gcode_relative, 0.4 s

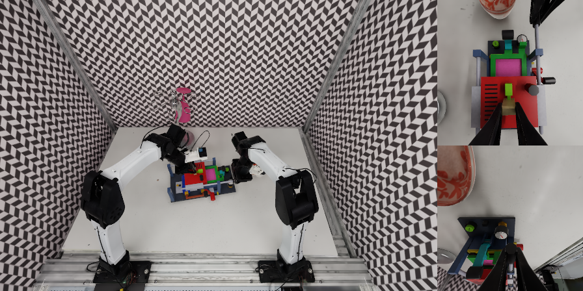R 334 -135 100, -3 21 -98, -99 -16 -1, 15. L 367 54 135, 8 -48 -87, -99 -16 0, 20. Camera -107 -60 880, 63 0 -77, 0 -100 -1

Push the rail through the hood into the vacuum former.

T1 G91 G1 X-1.7 Y8.4 Z0.0 A-0.3 B0.0 C-0.2 S0.0
T2 G91 G1 X0.6 Y-0.3 Z0.3 A-0.1 B-0.1 C0.3 S7.4
